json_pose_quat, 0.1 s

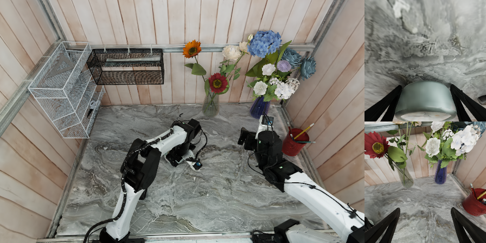R 365 -244 228, 94 -12 -33, -15 -99 -8, 94. L 374 65 18, 8 11 -99, -72 70 2, 92. Camera -115 59 883, 64 -1 -77, -3 -100 -1
{"right": {"position": [0.365, -0.244, 0.228], "rotation": [0.012, 0.811, -0.085, 0.579], "gripper": 0.094}, "left": {"position": [0.374, 0.065, 0.018], "rotation": [0.060, -0.387, 0.919, 0.035], "gripper": 0.092}}

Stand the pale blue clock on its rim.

{"right": {"position": [0.365, -0.244, 0.229]}, "left": {"position": [0.373, 0.064, 0.044], "rotation": [0.044, -0.445, 0.894, -0.021], "gripper": 0.081}}
